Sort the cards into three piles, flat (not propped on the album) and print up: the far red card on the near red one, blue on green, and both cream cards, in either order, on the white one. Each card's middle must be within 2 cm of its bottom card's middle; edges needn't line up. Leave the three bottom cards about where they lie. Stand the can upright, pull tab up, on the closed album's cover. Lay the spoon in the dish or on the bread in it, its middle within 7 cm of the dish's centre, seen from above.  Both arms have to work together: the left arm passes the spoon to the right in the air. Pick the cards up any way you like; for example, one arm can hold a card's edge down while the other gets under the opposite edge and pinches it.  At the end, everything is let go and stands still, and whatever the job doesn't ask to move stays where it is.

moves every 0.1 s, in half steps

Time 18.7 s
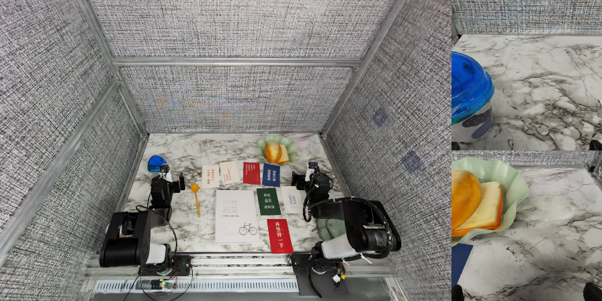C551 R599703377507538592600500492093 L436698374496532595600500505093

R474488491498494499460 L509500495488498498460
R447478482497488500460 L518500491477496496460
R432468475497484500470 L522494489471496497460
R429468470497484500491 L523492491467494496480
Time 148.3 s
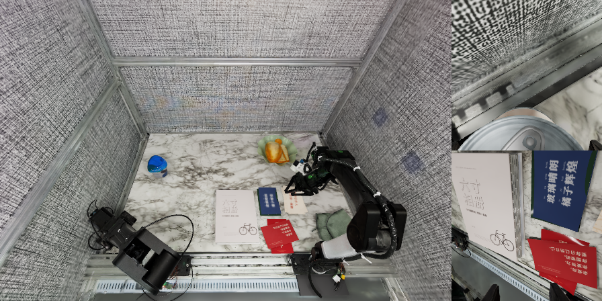C551 R567684339440580494580560497038 L382717315451582529550499587093

R504496514506500492500 L505512497
R504496514506500492500 L505510497
R504498511504500495500 L503506500
R502500504
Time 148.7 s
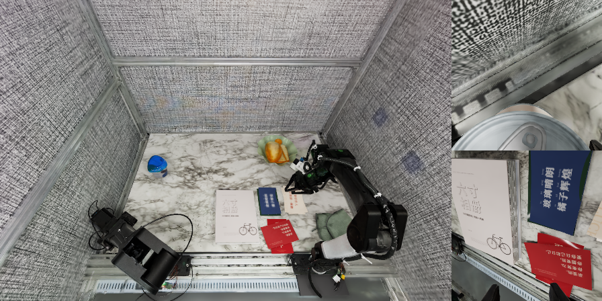C551 R568683341443582496582557499038 L383718314452583528550499587093

hold
hold
R491474498513504490500 L500500500500500500472
R482448493524508481500 L500500500500500500472
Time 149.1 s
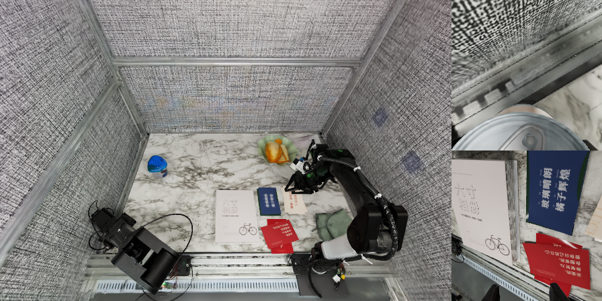C551 R567682340445584498584555500038 L383718314452583528550499587077

R476426491536512473500 L500476500497500495485
R481420492538516469500 L501450498493500489491
R488436495535522467500 L507424501490502484491
R493448502532526464500 L507402504492506485491
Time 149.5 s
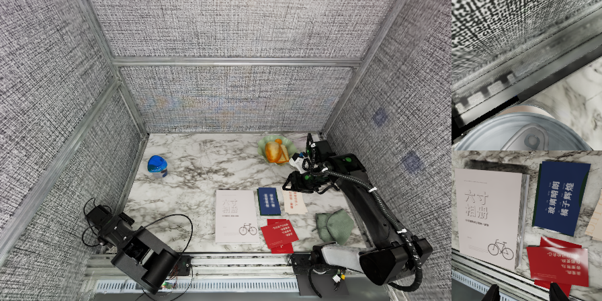C551 R561669336458589518591541509038 L383713314458587524550500587075

R496460507529526465500 L534410510495518491490
R498462512531528466500 L565430510495528493490
R506470515529526472500 L580454510495532493490
R512482517521522481500 L588464510498536493490
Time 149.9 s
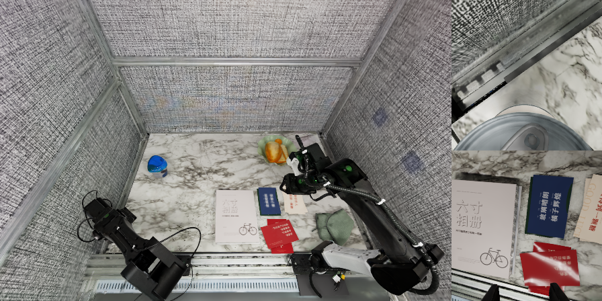C551 R558663334472591531596526509038 L392705315464590526560500580075

R518490523513520490500 L585468513500538497490
R515494523509514495500 L577468514504536501490
R509496518507510498500 L581472515504538501490
R504496517507506498500 L586482512503538500490
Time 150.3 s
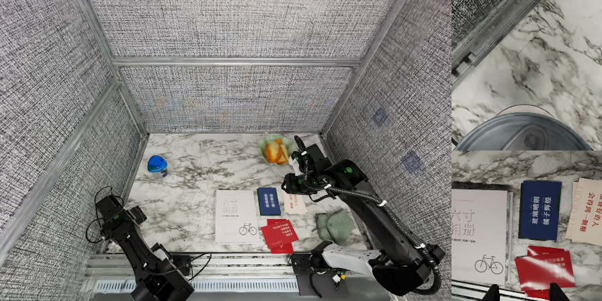C551 R560663335477591535597523505038 L404701317470589534574500567075

R503496515506506499500 L583486509501536498490
R501496514506504499500 L585488508503536497490
R499496510 L585488508503534497490
R501498506 L579490508503532497490
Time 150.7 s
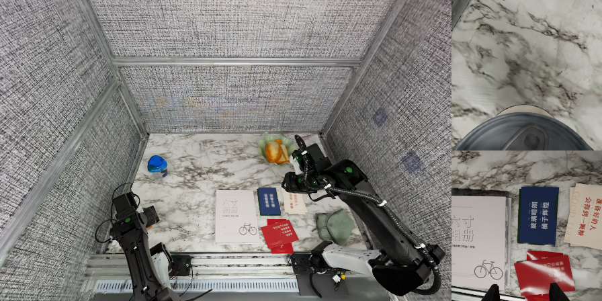C551 R560662336478590537597522503038 L416700319478589539586499551075

L580488507501530498490
L579488506503528500490
L570488506503524500490
L567488507506522499490
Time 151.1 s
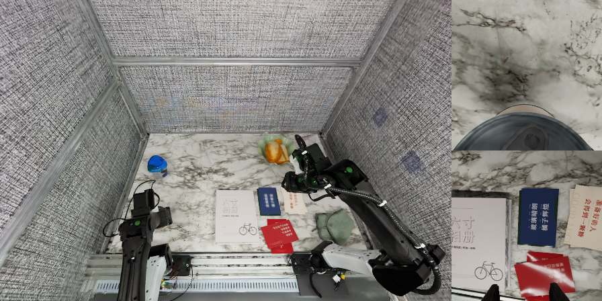C551 R560662337478590538597522503038 L432700321491589544597498526075

L567488507506520499490
L563486508507518501490
L566486511507520501490
L565486515507518501490
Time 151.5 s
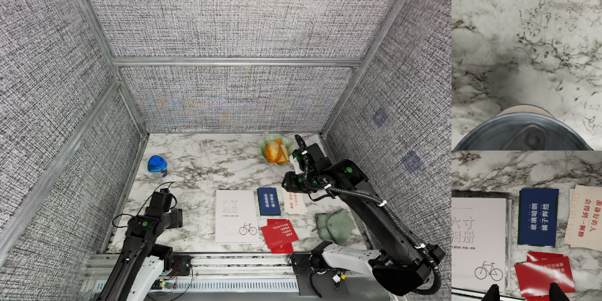C551 R560662337478590538597522503038 L445700321500590544600497506075

L558486517509516502490
L566480524511518499490
L572476532515520497490
L570472532517520496490
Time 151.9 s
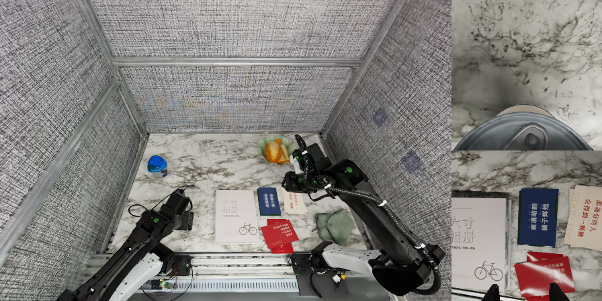C551 R560662337478590538597522503038 L456702321505591541599499489075

L579468537518522494490
L585464539519526493490
L583462541520524491490
L589462540519528490490
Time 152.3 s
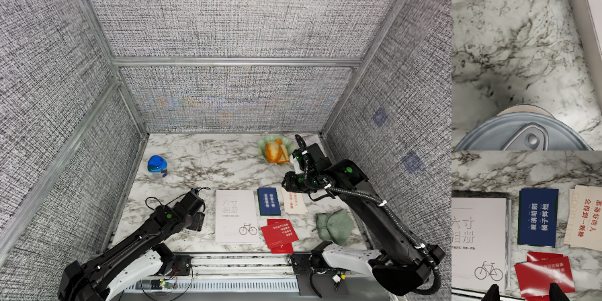C551 R560662337478590538597522503038 L466703322510591539597500475075

L595462540519530490490
L594460537520530488490
L601460538519534487490
L606462536517536486490
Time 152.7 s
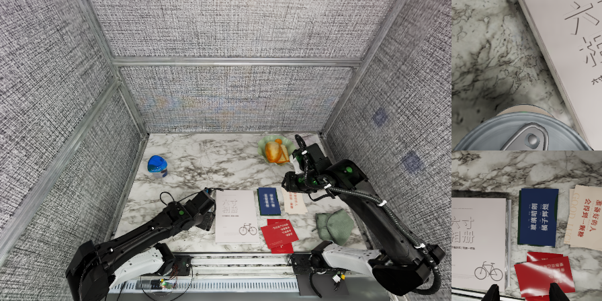C551 R560662337478590538597522503038 L479704325517591538591501458075

L600464533514536486490
L607464531514538486490
L611466530514540486490
L608466527514538486490
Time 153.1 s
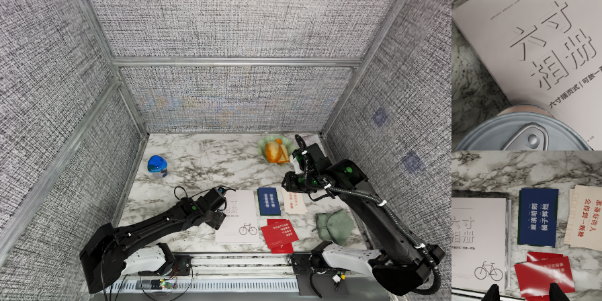C551 R560662337478590538597522503038 L491706327524591535582500442075

L612466528516540484490
L609466528513540485490
L608466527513540485490
L583462522513530485490
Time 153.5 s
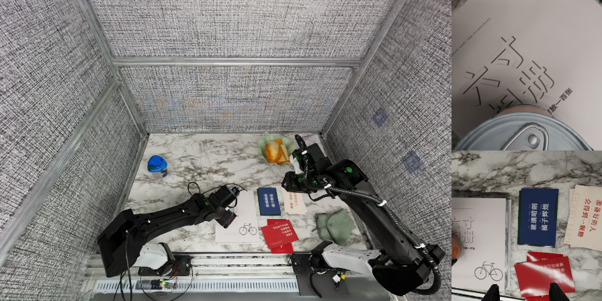C551 R560662337478590538597522503038 L503707329531590530570500429075

L571468518514524483490
L564474517514520483490
L564482517513518482490
L561482517511518483490
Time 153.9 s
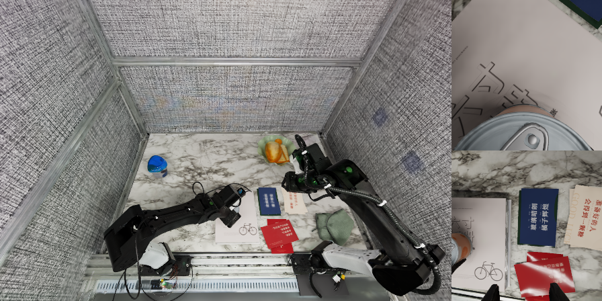C551 R560662337478590538597522503038 L508708330536588530564500423075

L554482514510514485490
L542486509509512486490
L532490506509508486490
L525496505507506488490
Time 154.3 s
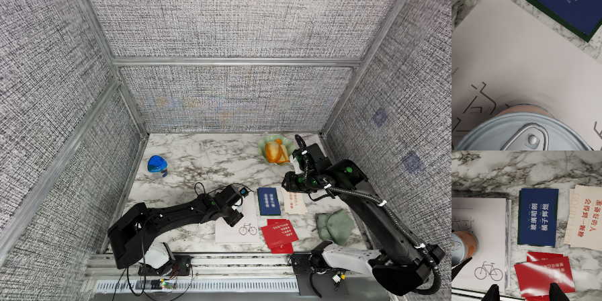C551 R560662337478590538597522503038 L512709331541586531561500421075

L522502502507504488490
L516502500505504491490
L511502496502504494490
L508504494
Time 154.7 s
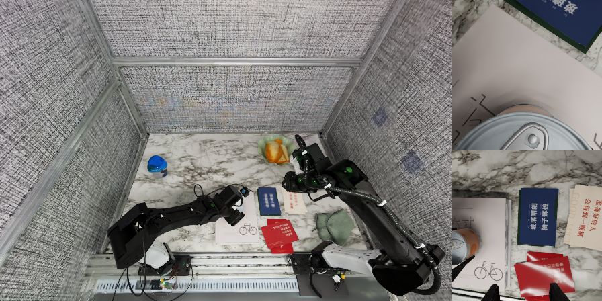C551 R560662337478590538597522503038 L514708332544583534560500420075

L505504494
L504504493
L504504493
L504504493
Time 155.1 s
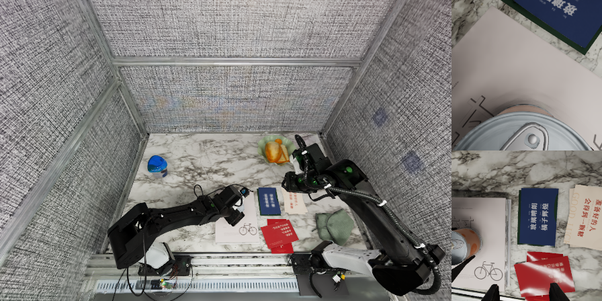C551 R560662337478590538597522503038 L514708333545583534560500420075

L504504493
L501504493
L501504493
L499504494
L499504494
L498504496
L497504497
L497504497
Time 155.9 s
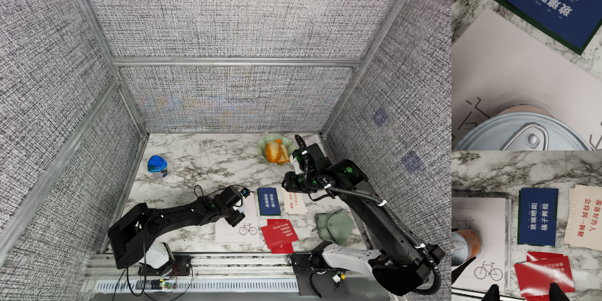C551 R560662337478590538597522503038 L514708332546582533559500419075

L497504497
L497504497
L497504497
L497504497
L497504497
L497504497499500502519
L497504497499500502519
L499500502502498501514
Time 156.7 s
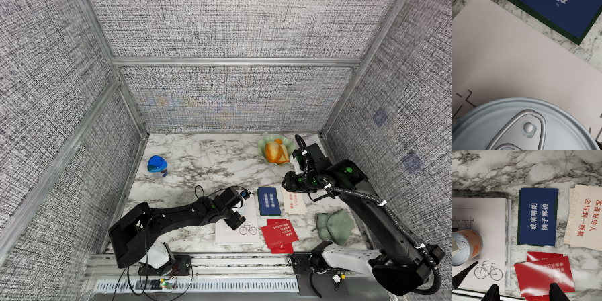C551 R560662337478590538597522503038 L514711330544584530558499418092

L504486511505496497500
L506482515507496495500
L507484514507496495500
L505460512503498500500
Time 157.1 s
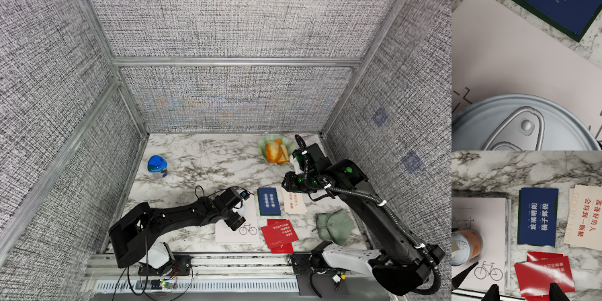C551 R560662337478590538597522503038 L513711330544585530558498419093

L505438512501498506500
L502406507
L490392499498498506500
L466384482502498501500
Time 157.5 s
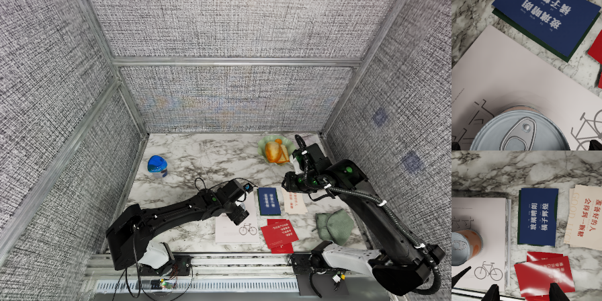C551 R560662337478590538597522503038 L516697332545584531558499419093

L452378470505498497500
L456418474
L472456484
L485492493498500506500
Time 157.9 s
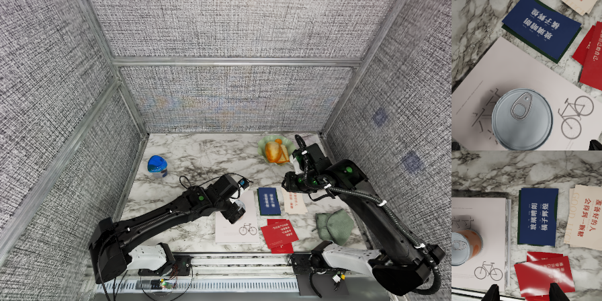C551 R560662337478590538597522503038 L511684328547582533559499419093

L490504497496500507500
L496500499
L500496503
L502494504
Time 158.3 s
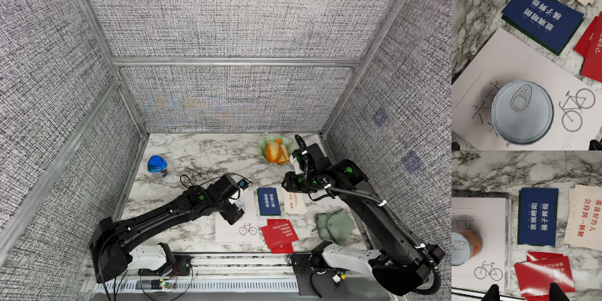C551 R560662337478590538597522503038 L510685328545583532559499419093

L502494504
L500496503
hold
hold
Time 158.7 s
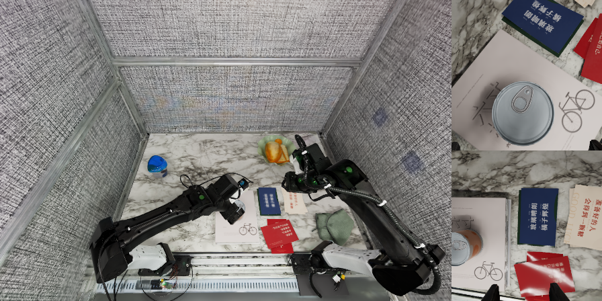C551 R560662337478590538597522503038 L510684328545583532559499419093

hold
hold
hold
hold
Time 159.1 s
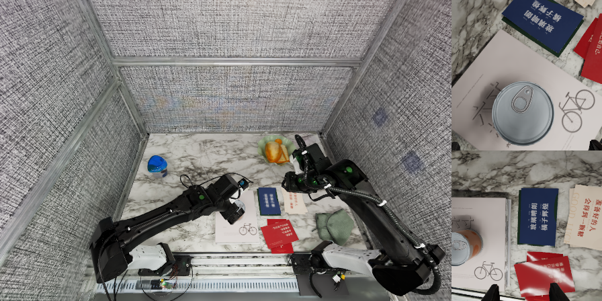C551 R560662337478590538597522503038 L510684328545583532559499419093

hold
hold
hold
hold
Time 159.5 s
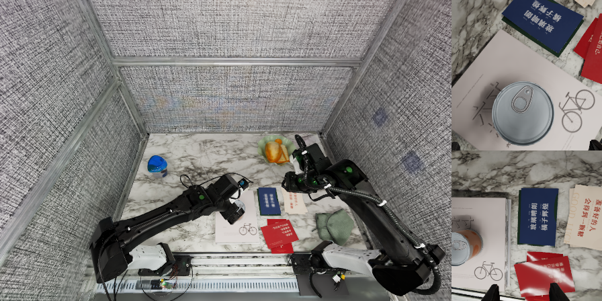C551 R560662337478590538597522503038 L510684328545583532559499419093

hold
hold
hold
hold
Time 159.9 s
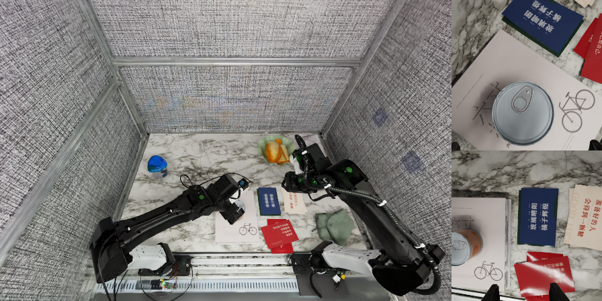C551 R560662337478590538597522503039 L510684328545583532559499419093

done
